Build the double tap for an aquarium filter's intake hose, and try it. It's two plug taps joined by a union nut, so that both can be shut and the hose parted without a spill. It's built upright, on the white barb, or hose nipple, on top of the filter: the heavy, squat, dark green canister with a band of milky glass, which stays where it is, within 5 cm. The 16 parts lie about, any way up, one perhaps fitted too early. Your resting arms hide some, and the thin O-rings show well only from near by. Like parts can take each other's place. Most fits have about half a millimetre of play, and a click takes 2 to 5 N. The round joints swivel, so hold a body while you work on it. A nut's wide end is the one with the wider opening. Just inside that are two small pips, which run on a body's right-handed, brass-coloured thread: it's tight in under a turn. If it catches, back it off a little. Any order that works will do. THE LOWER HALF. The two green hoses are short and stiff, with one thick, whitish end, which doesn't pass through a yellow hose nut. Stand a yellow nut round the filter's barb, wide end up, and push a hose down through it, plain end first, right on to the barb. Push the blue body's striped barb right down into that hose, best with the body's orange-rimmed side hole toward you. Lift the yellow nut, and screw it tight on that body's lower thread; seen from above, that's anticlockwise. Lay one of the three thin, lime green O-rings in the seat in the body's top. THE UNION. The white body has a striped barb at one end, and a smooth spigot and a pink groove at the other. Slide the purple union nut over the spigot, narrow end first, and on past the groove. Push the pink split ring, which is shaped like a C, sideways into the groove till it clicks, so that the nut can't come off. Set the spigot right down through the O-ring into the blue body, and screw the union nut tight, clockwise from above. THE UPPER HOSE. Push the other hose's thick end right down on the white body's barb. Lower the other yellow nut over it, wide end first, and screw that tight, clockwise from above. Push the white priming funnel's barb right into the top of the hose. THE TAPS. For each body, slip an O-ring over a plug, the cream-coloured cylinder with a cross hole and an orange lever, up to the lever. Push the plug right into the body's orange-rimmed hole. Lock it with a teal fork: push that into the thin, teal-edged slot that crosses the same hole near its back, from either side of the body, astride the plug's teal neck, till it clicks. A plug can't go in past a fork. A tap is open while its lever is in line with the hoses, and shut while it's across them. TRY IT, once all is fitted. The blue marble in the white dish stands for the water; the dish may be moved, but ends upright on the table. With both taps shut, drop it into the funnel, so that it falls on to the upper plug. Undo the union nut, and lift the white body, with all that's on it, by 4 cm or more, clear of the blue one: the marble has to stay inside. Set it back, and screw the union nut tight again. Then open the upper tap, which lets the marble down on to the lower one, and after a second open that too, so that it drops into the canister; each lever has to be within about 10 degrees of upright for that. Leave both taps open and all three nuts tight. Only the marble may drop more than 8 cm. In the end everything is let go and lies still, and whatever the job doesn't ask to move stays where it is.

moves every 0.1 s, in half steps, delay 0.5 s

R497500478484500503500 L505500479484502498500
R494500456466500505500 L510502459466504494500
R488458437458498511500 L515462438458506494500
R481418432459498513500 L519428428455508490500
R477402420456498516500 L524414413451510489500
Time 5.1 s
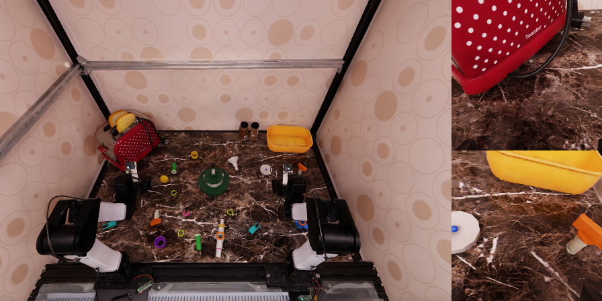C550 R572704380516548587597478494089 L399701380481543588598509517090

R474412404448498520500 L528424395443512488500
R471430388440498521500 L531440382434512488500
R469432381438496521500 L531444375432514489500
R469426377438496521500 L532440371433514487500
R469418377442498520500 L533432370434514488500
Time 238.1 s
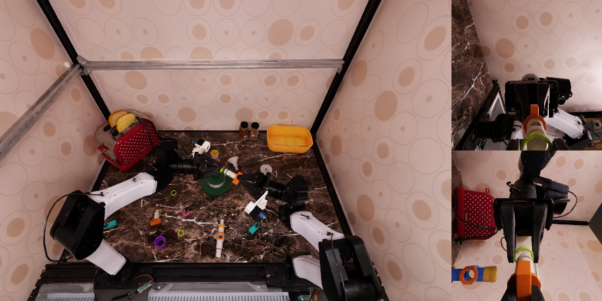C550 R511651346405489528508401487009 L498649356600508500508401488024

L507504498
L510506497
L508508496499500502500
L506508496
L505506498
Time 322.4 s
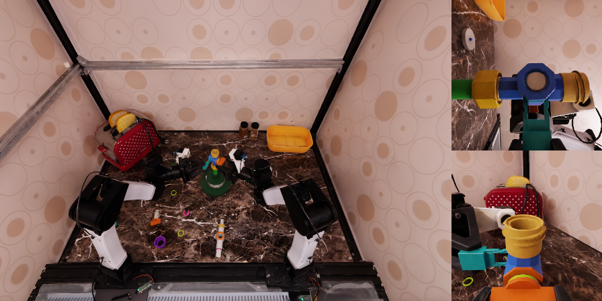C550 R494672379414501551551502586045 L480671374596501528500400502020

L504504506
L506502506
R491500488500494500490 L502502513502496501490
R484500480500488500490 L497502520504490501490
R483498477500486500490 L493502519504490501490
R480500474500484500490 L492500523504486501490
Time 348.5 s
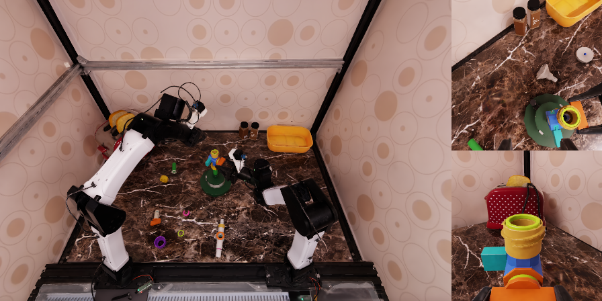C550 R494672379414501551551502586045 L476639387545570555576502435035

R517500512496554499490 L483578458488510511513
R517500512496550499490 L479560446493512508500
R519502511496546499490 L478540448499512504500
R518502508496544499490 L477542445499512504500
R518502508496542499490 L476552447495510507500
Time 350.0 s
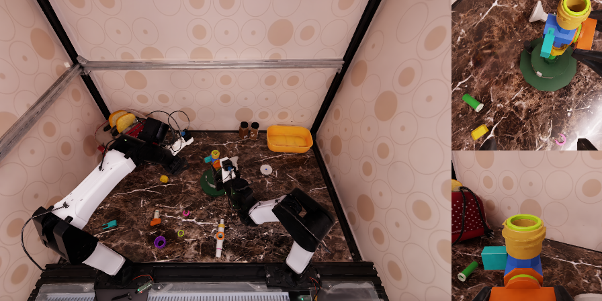C550 R492672376457500590590501543046 L459657366540582542568504427059

R516508508494534498490 L480552455490506509500
R513508505496534499490 L477556450490508509500
R513508505496538499490 L470572434485508512500
R516508503496532499490 L477556452488506511500
R514508503497532497490 L479552452488506511500
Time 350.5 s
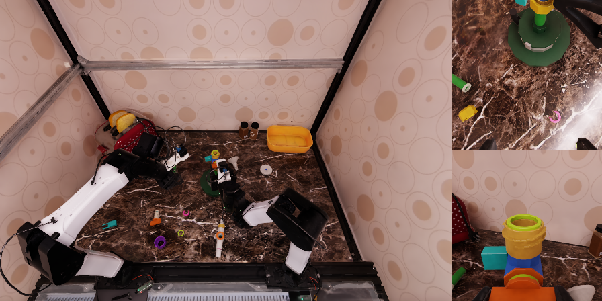C550 R491672376470501595595501530046 L454665355537585537565504424059

R512508502495534496490 L475560445487506512500
R512508502495538496490 L466574429485508514500
R514508503495530496490 L475558445487506512500
R513508500495530496490 L475556445485508512500
R511508500495532496490 L474562440485508514500
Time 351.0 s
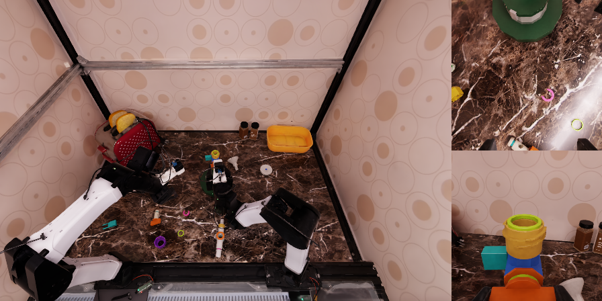C550 R490672376485500599599501515045 L450672346535588533562505422059

R511508500495538496490 L465576424482508515500
R511508500497530497490 L474558440485506512500
R511508498497530497490 L472556441485506512500
R510508497497532497490 L471560437483508513500
R508508496495536496490 L463572424480508516500
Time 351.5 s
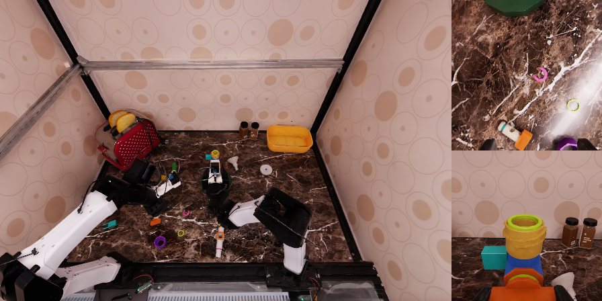C550 R490672376498501600600501502045 L445679336532590529559505420059

R510508497495530496490 L473556438483506513500
R508508496495528496490 L476554443485506512500
R506508496497526497490 L476552447485506512500
R505508498497528497490 L475556445485504512500
R504506495497526497490 L475550449485504512500
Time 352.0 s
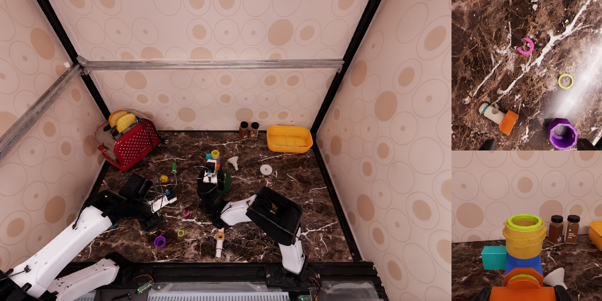C550 R489672376515501599599501485045 L439689324528593523555504417059

R504506495498520495490 L480542459486504510500
R501506496497514497490 L484542467486502510500
R501504498497512497490 L487542470487502508500
R498504499497510497490 L489542471487502508500
R496504499497510497490 L491538476487500506500
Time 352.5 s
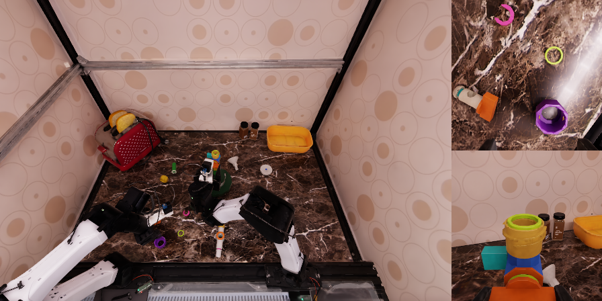C550 R488672376526501597597502474045 L436694317526594521553504415059

R494504500499508497490 L495536479487500506500
R492502499499506497490 L495536479490500505500
R490502499 L495534479490500505500
R490502499 L495530483490498505500
R492502499 L494524487490498505500
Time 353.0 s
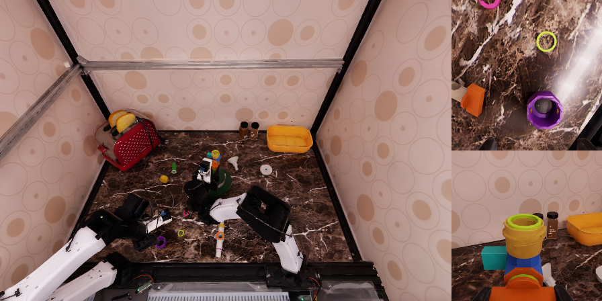C550 R488672376532501595595502468045 L435698313525595519551504414059

R492502497 L495520490492498504500
R492502497 L494522487490498505500
R492502497 L494522487490498505500
R492502497 L494522487490498505500
R496502499 L496518488492498504500
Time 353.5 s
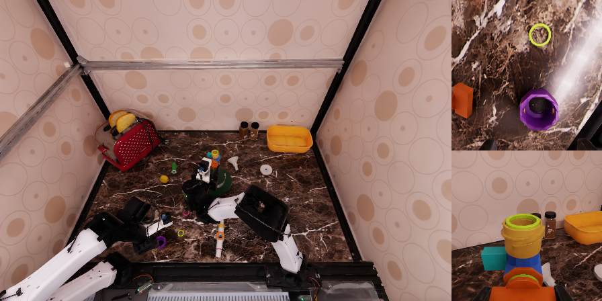C550 R488672376534501594594503466045 L435701312524595518550503413059

L496512492495498502500
L499504496
hold
R498502499498500499514
R498502499498500499513
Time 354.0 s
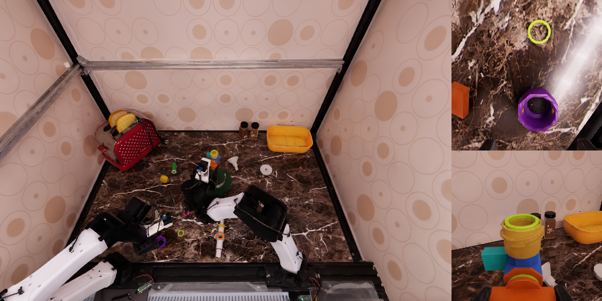C550 R487672376535501594594502465045 L434703311523596515550502414059

R498500499500500500510
R500496500
R500496487502504505500
R497496471502506505500
R489500454501500504500
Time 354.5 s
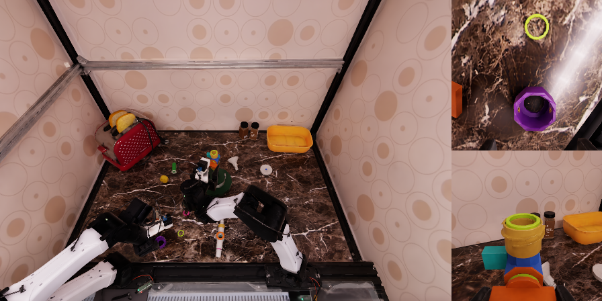C550 R487672376535502594594500465052 L434703310523596515551501414059

R483504445499494502500
R489510452496482501500
R499514460492472499500
R511512463487468502500
R511506463483466505500
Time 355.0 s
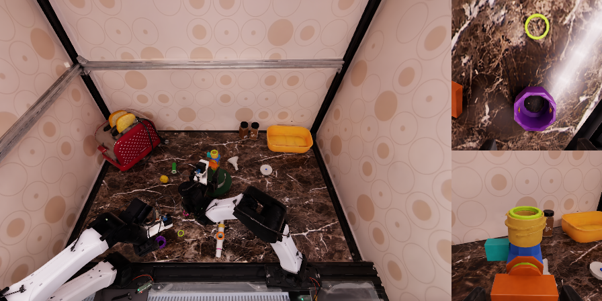C550 R485673373535502594594499465057 L434703310523596515551501414059

R511512457477464505491
R511524451473462503491
R515534446466462501495
R518540443460464501500
R519540441454468503500
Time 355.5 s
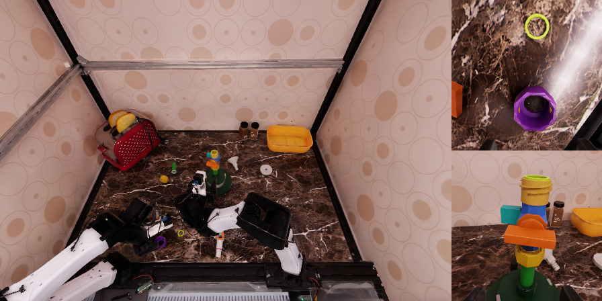C550 R483678364522506597597494478057 L434703310523596515551501414059

R524540438450470504500
R527544435446474502500
R530546432444478502500
R530546432442482501500
R528542431441486500500
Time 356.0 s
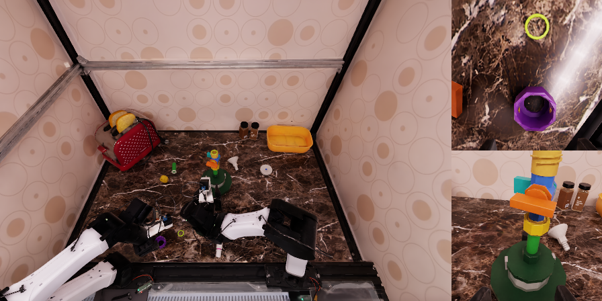C550 R485681355500524597600493501049 L434703310523596515551501414059

R527534435441492500500
R524522438442496503500
R523516440441502505500
R527516442442504503500
R525514441442508503500
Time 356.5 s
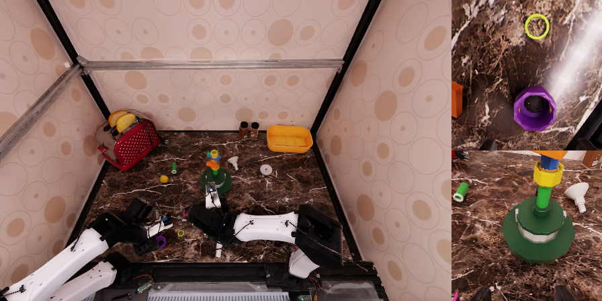C550 R488687344486552584598498517049 L434703310523596515551501414059

R527514442442510501500
R526514443443514499500
R526516443444516495500
R525520447448516492500
R524522449448518490500
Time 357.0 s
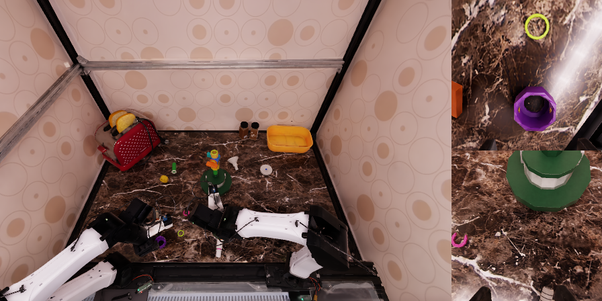C550 R490692333484579559598505519049 L434703310523596515551501414059

R525520454452518492500
R523514457456518491500
R523512459461518491500
R520510462463518491500
R518508466467518491500
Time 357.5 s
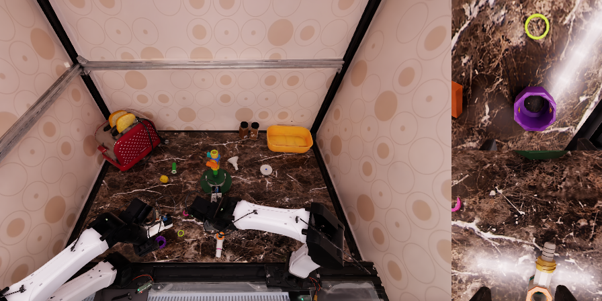C550 R491694325488593535599509510049 L434703310523596515551501414059

R519506471471516492500
R514508477477514494500
R512508483480512495500
R512512489485510495500
R511514493489508494500
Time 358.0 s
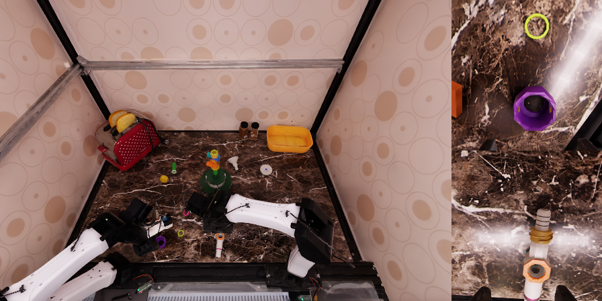C550 R493697319495599514600505499049 L434703310522596515551501414059

R510514495493506495500
R512512496495504496500
R511506498496504499500
R512506496496504499500
R514506496495504496500
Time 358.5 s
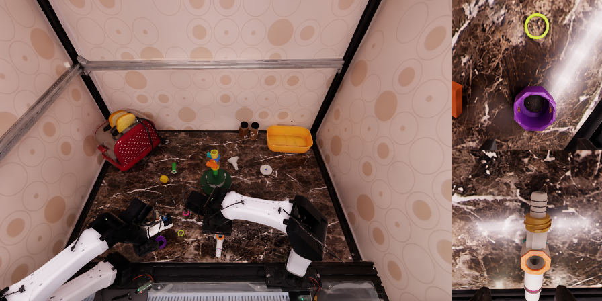C550 R493699317498600503600503493049 L434703310522596515551501414059

R517506495495504496500
R517506495495504496500
R514506496
R510504495
R508500496
R506500496
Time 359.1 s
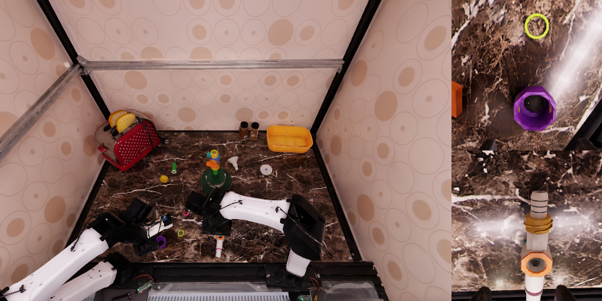C550 R493700316498600502600502492049 L434703310522596515551501414059

R505498498
R503498499
hold
hold
hold
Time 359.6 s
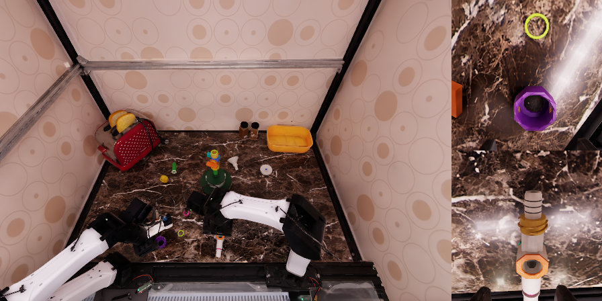C550 R494701316499600500599501490049 L434703310522596515551501414059

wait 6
R496514505503500503500 L509514512503502499500
R491528507504500506500 L515528522505502498500
R491530507504500506500 L517528523506502496500
R493532508504500506500 L514538515
R494532506 L510538508503502499500
R498534506 L508540503
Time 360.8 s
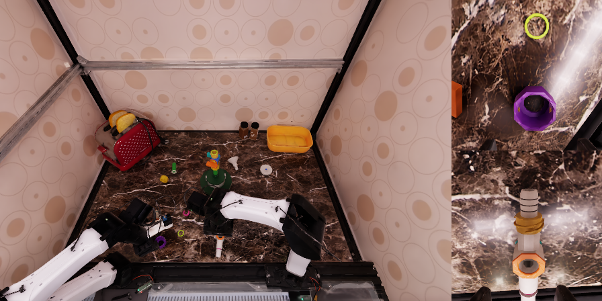C550 R494701316500600500599500490049 L434703310522596515551501414059

R498530506502500501500 L506536502
R496524505 L502532501500498500500
R499524504 L503528499497498501500
R502530501499498497500 L499528496
R504530501 L498530493
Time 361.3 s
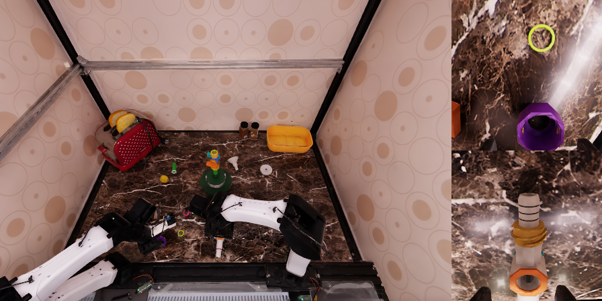C550 R495707316498600500599502490049 L437708312523596515549502413059

R504528501499498496500 L496530492497500501500
R504526501 L498524495
R502522501 L499516497
R502518501 L499514497
R502518501 L497514497
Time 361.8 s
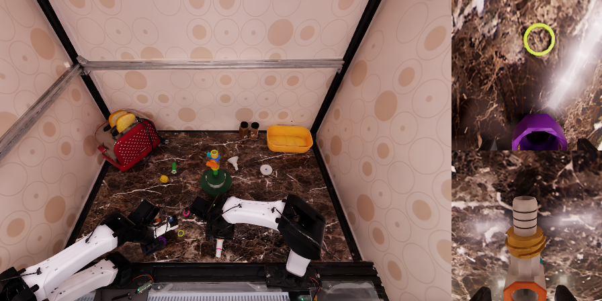C550 R495709316498600501599502490049 L437712312523596514549501413059

R502518501 L498514495
R502518501 L496514494
R502514501 L496512494
R502508501 L499506497
hold
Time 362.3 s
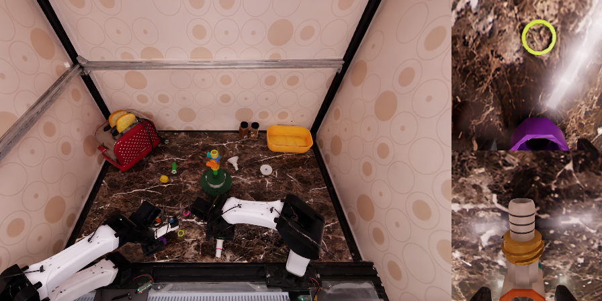C550 R495710316498600501599502489049 L437713312523596514549501413059

hold
hold
hold
hold
R500500500500500500471 L498500499499500502472
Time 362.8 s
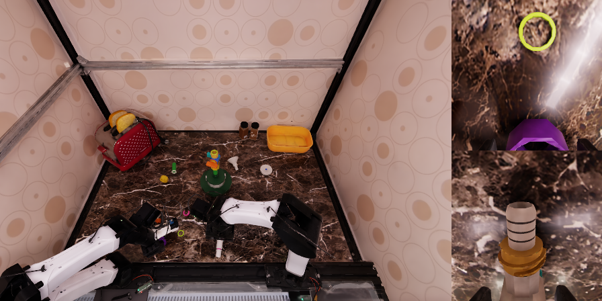C550 R495713316499600500599501489049 L437715312522597513549501413059

R500500500500500500471 L498500499499500502472
R500500500500500500485 L498500499499500502485
R500500500500500500490 L498500499500500500492
R500500500500500500490 L500500500500500500492
R500500500500500500490 L498500499500500500492
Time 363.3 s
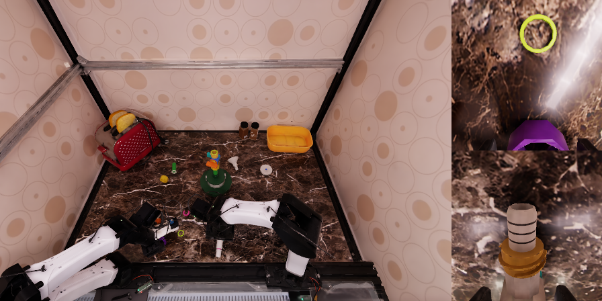C550 R495713316499600501600501490042 L437715312522597513549501413053

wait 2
R504470501498502499490 L494488492497500503490
R508440501 L491474484492500504490
R502412524500508513490 L498456495499498502490
R490388552504516531490 L509438512510496497490
R490386566507520541490 L520436526520496490490
R488394564506520542490 L524446528523496489490
R485414548506514536490 L522460522520496490490
